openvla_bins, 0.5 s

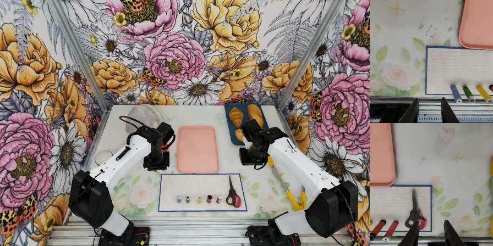R 276 173 814, 1 51 86, 100 0 -1, 33. L -110 200 799, 3 64 77, 100 -6 1, 30. Camera 886, -1 -65 -76

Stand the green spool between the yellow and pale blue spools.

128 128 128 128 128 128 92 120 125 128 139 129 133 81
